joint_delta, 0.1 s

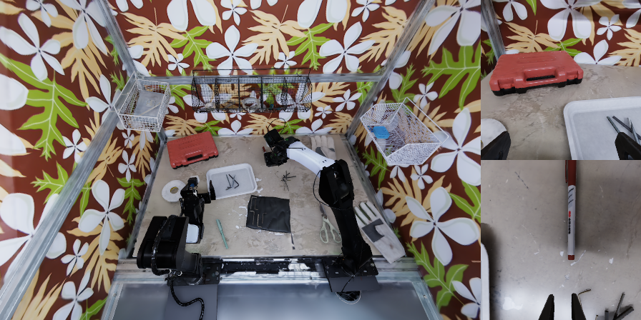R joints 28 135 118 -51 4 17, 485 -61 72, 35 8 -93, 17 -99 -2, 13. L joints -5 85 8 67 -6 -3, 345 290 125, 98 1 -18, 2 -100 3, 94. Camera -118 114 892, 61 -1 -79, -5 -100 -2

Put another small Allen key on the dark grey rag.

R487509523421474427499
